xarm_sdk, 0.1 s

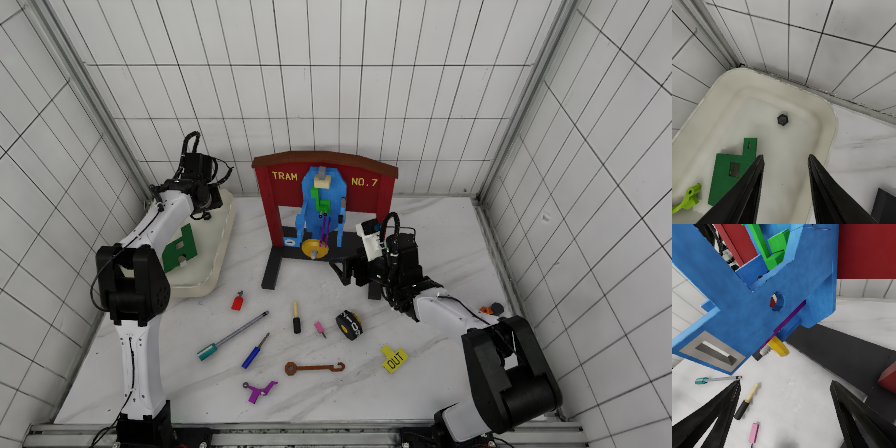R 382 -94 157, 61 69 -39, 59 -73 -35, 92. L 588 321 143, 60 30 -74, 41 -91 -3, 45. Camera -120 -62 880, 64 0 -76, 0 -100 0
right.set_servo_cartesian([381.5, -94.4, 157.3, -137.8, -58.2, 1.5])
right.set_gripper_position(844)
left.set_servo_cartesian([587.5, 321.1, 142.9, -177.3, -42.0, 22.3])
left.set_gripper_position(418)

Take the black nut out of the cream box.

right.set_servo_cartesian([381.4, -94.5, 157.3, -137.8, -58.1, 1.6])
right.set_gripper_position(849)
left.set_servo_cartesian([598.5, 331.5, 117.7, -178.7, -39.6, 24.9])
left.set_gripper_position(421)
